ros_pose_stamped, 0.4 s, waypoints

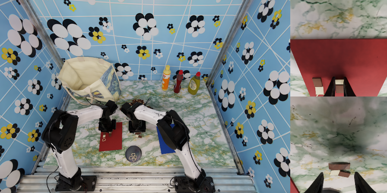R 287 -4 33, -1 -1 -100, 6 -100 0, 50. L 298 180 19, -1 1 -100, 10 -100 -1, 13. Camera -120 -60 886, 63 1 -77, 1 -100 -1
right_pose: {position: {x: 0.2875, y: -0.0038, z: 0.0331}, orientation: {x: 1.000, y: 0.029, z: -0.005, w: 0.002}}
right_gripper: {position: 0.0498}
left_pose: {position: {x: 0.2978, y: 0.1798, z: 0.0195}, orientation: {x: -0.999, y: -0.048, z: 0.003, w: 0.003}}
left_gripper: {position: 0.0133}

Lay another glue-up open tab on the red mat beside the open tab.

right_pose: {position: {x: 0.2892, y: -0.0048, z: 0.0290}, orientation: {x: 1.000, y: 0.029, z: -0.003, w: 0.002}}
right_gripper: {position: 0.0504}
left_pose: {position: {x: 0.2979, y: 0.1793, z: 0.0219}, orientation: {x: -0.999, y: -0.048, z: 0.005, w: 0.004}}
left_gripper: {position: 0.0243}
